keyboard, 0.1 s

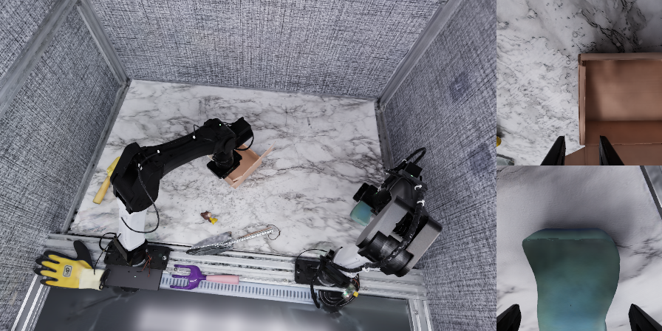R 426 873 292, 0 100 9, 76 6 -64, 89. L -63 835 404, 1 100 1, 69 -2 73, 29. Camera 915, 1 89 46, 100 -2 0

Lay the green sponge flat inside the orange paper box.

R> f5 x3
